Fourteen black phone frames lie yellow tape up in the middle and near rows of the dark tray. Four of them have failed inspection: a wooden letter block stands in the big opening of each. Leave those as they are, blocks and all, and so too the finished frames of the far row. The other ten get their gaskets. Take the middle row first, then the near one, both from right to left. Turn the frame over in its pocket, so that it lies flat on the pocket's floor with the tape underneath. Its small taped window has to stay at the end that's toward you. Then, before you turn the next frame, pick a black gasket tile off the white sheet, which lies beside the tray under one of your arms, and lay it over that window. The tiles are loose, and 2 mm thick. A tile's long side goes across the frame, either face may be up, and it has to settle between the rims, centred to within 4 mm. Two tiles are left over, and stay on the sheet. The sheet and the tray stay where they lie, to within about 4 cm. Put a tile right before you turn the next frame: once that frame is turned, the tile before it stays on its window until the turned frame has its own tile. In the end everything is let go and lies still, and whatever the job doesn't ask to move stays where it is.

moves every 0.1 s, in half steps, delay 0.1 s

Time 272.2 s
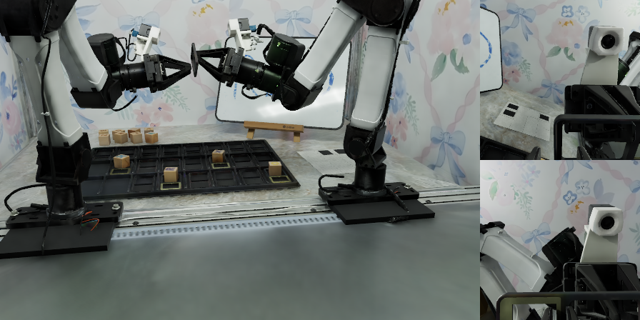C519 R475518482405469497485539591011 L470527494597488522515461409027

hold
L509500500500500500495
L519498504500500500495
L522498505
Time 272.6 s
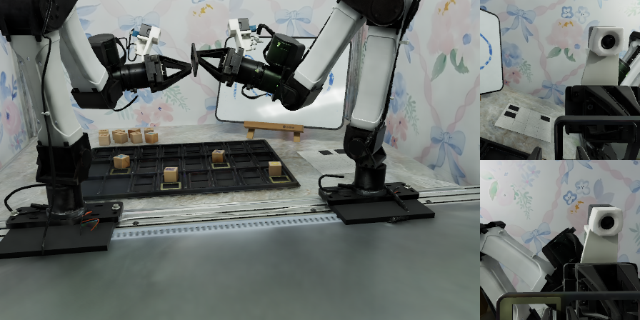C519 R475518482405469497485539591011 L471526494597487521515462409023

L518500508
L510504510
L505506507495498502500
L501508507495500502500
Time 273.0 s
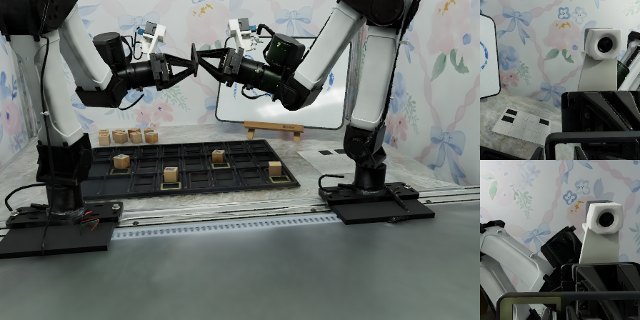C519 R475519482405469497485539591011 L474526494597487521515464408022

L500506504495500502500
L500506504495500502500
L499504502
hold
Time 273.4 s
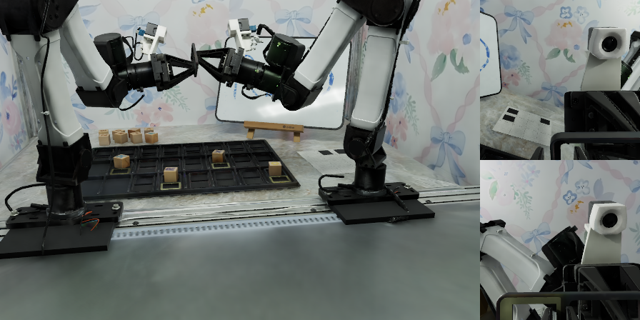C519 R475519482405469497485539591011 L474526495597487521515463409022

hold
hold
hold
hold
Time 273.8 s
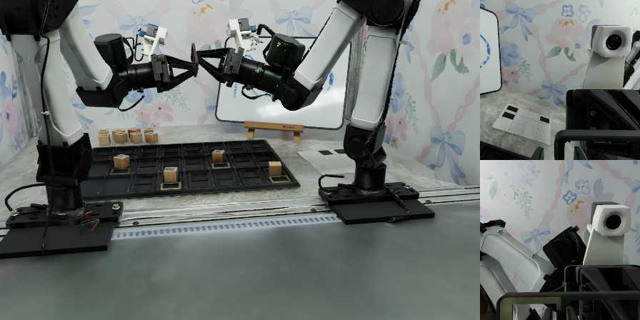C519 R475519482405469497485539591011 L474527495597488522515461409022

L498496499
L499496497502500501478
L501496498502500501478
L501496498502500501493
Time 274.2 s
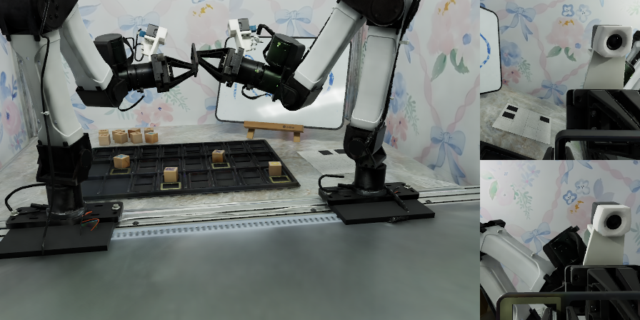C519 R475519482405469497485539591011 L474527495597489521515461409005

hold
hold
hold
R497502501500500500521
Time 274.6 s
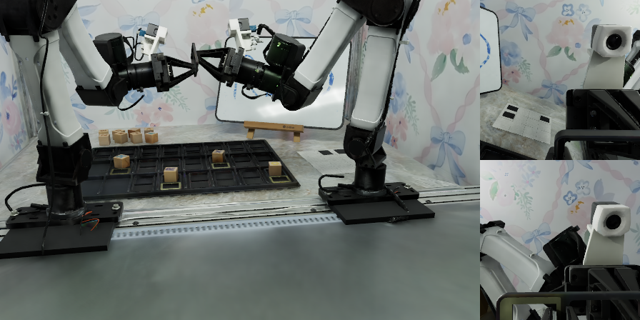C519 R475518482405469497485539591011 L474527495597489521516461409005

R497502501500500500521
R516498504500500500518
R535494508
R572498519499506497500
